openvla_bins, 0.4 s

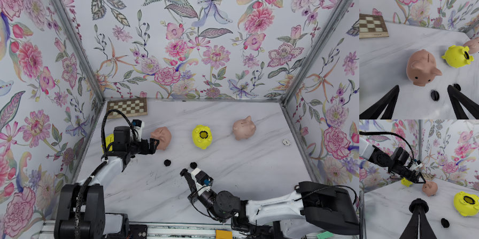R 23 203 721, -66 -57 49, 75 -52 41, 1. L -143 102 907, 45 -16 88, 89 2 -45, 93. Camera 884, -1 -64 -77

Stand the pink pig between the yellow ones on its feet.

128 128 128 128 128 128 0 132 134 128 170 127 160 255
